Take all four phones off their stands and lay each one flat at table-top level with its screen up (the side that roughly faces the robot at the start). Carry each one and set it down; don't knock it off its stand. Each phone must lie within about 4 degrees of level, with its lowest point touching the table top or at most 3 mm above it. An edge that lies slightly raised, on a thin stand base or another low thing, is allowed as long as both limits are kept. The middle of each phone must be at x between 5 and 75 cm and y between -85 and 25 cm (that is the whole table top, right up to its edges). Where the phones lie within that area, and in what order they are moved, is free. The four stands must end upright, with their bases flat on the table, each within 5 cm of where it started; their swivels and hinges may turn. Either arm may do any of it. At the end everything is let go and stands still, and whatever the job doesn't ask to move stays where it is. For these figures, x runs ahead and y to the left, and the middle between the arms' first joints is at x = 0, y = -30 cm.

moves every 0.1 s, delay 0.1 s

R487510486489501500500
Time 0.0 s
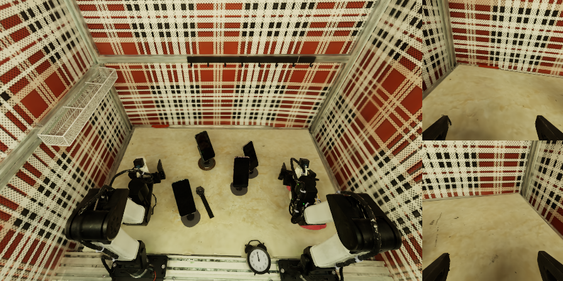C549 R592680368523520595597495477090 L427675371489508599599494511089

R474521472479502500500
R453509463477499502500
R443500460479498503500
R438497462477499503500
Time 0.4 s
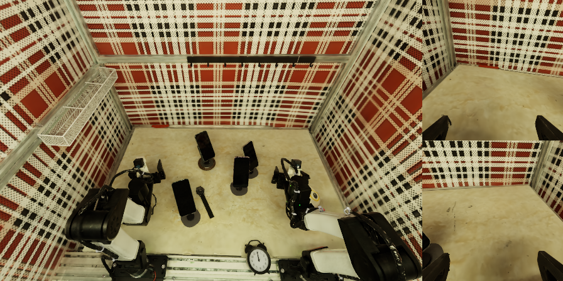C549 R579679362517530594599495484090 L427675371489508599599494511089

R437497464476500503500
R438501463473503501500
R442502462472506499500
R437494472478504498500
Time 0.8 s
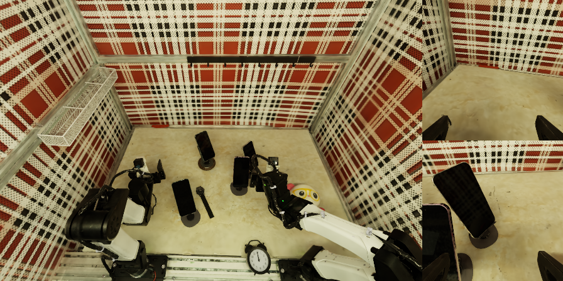C549 R550672354503548588600500496090 L427675371489508599599494511089

R433485482486502499500
R461489489493503498500
R489495493496505498500
R511502495498506497500
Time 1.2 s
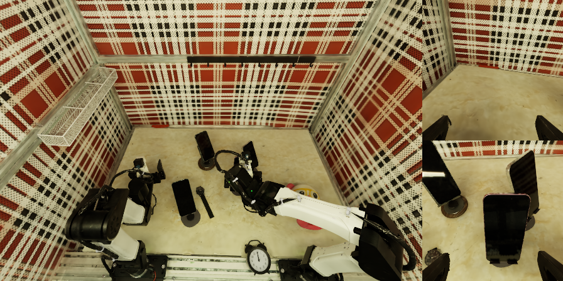C549 R526667351498560580600502501090 L427675371489508599599494511089

R513500498499506497500
R509497500501504498500
R508496501501504498500
R506495501502503499500
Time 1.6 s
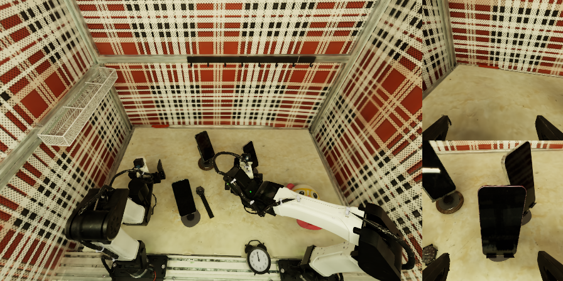C549 R528668349501562579600500498090 L427675371489508599599494511089

R503495501
R501495501
R500496501
R499497501
